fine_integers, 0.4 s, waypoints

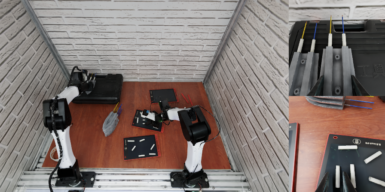R 339 -76 32, 6 76 -65, 100 -9 -1, 21. L 606 354 115, 74 -1 -67, -1 -100 0, 42. Camera -134 -58 910, 63 0 -78, 0 -100 1
33933,-7565,3218,-17952,-16363,-8088,2062,60616,35402,11506,28673,-109,12768,4179

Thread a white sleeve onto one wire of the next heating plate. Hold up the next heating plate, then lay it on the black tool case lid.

33933,-7565,3218,-17956,-16358,-8074,2096,60619,35308,9746,28684,-37,12857,0
